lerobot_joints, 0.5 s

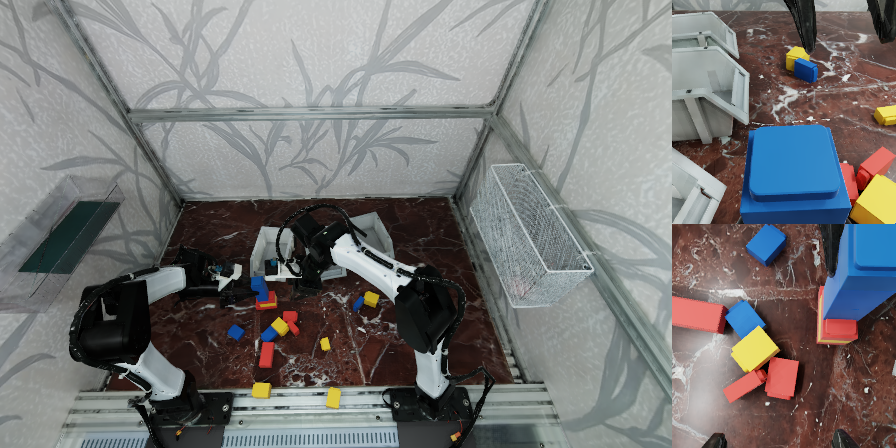R joints 42 110 95 -58 -32 -51, 253 47 161, -17 55 -82, 98 17 -9, 50. L joints 5 97 48 -35 74 84, 283 167 118, 10 -95 -28, -99 -10 0, 31. Camera -109 -68 886, 63 0 -78, -2 -100 -1
{"right_j1.pos": 42.2, "right_j2.pos": 109.5, "right_j3.pos": 95.2, "right_j4.pos": -58.1, "right_j5.pos": -31.5, "right_j6.pos": -50.9, "right_grip.pos": 54, "left_j1.pos": 5.5, "left_j2.pos": 97.5, "left_j3.pos": 48.4, "left_j4.pos": -34.6, "left_j5.pos": 73.8, "left_j6.pos": 84.4, "left_grip.pos": 33}

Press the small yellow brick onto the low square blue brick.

{"right_j1.pos": 45.8, "right_j2.pos": 104.2, "right_j3.pos": 92.6, "right_j4.pos": -69.5, "right_j5.pos": -12.3, "right_j6.pos": -53.6, "right_grip.pos": 54, "left_j1.pos": 5.5, "left_j2.pos": 97.5, "left_j3.pos": 48.4, "left_j4.pos": -34.5, "left_j5.pos": 73.8, "left_j6.pos": 84.4, "left_grip.pos": 0}
